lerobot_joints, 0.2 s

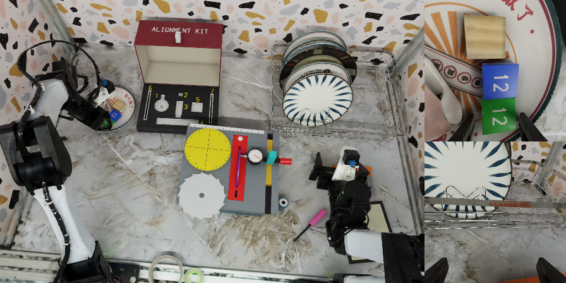R joints 3 88 10 61 8 -1, 351 -310 88, 96 -9 -26, -8 -100 5, 93. L joints 17 133 105 -62 15 45, 440 397 24, 11 -26 -96, -48 -86 17, 48. Camera -7 22 887, 43 2 -90, 8 -100 1
{"right_j1.pos": 3.1, "right_j2.pos": 88.0, "right_j3.pos": 10.2, "right_j4.pos": 61.1, "right_j5.pos": 7.8, "right_j6.pos": -1.3, "right_grip.pos": 100, "left_j1.pos": 17.0, "left_j2.pos": 132.6, "left_j3.pos": 105.4, "left_j4.pos": -62.1, "left_j5.pos": 15.4, "left_j6.pos": 45.3, "left_grip.pos": 51}

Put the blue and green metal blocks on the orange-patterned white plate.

{"right_j1.pos": 3.1, "right_j2.pos": 88.0, "right_j3.pos": 10.2, "right_j4.pos": 61.1, "right_j5.pos": 7.8, "right_j6.pos": -1.3, "right_grip.pos": 100, "left_j1.pos": 16.7, "left_j2.pos": 132.5, "left_j3.pos": 105.8, "left_j4.pos": -63.6, "left_j5.pos": 15.3, "left_j6.pos": 45.3, "left_grip.pos": 52}
